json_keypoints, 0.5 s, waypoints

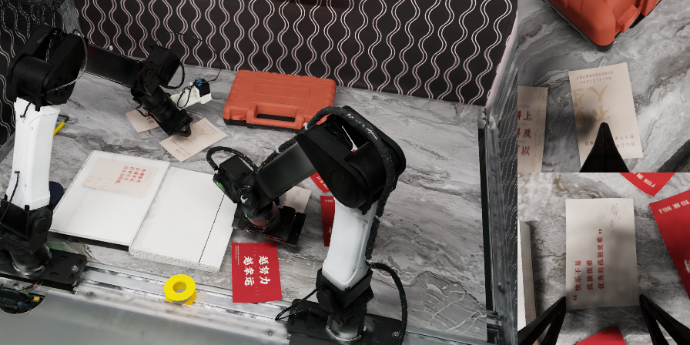R 205 -128 14, 49 -6 -87, -12 -99 0, 93. L 435 138 34, 34 -33 -88, -69 -72 1, 0. Camera -569 -286 938, 70 17 -70, 23 -97 0
{"right": {"points": [146.5, -121.2, 118.7, 211.7, -71.9, 14.2, 198.5, -183.9, 14.0]}, "left": {"points": [394.4, 177.1, 139.5, 427.7, 130.4, 33.6, 441.6, 144.8, 33.5]}}

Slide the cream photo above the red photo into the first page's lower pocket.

{"right": {"points": [146.6, -114.4, 116.0, 209.6, -67.4, 9.1, 195.7, -179.7, 11.4]}, "left": {"points": [394.4, 177.1, 139.5, 427.8, 130.5, 33.6, 441.6, 144.9, 33.5]}}
